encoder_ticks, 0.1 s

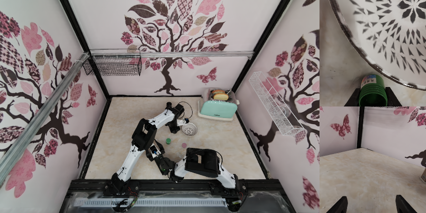R joints 77 129 51 81 47 -12, 227 141 109, 86 50 3, 49 -85 16, 65. L joints -38 138 117 -62 6 32, 368 -23 27, 3 -14 -99, -95 -30 1, 32. Camera -124 72 885, 65 1 -76, 0 -100 -2
2927,3517,2634,2964,2580,1916,65,1614,3616,3375,1341,2116,2417,32

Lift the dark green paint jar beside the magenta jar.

2927,3517,2634,2964,2580,1916,65,1613,3610,3382,1334,2114,2417,22
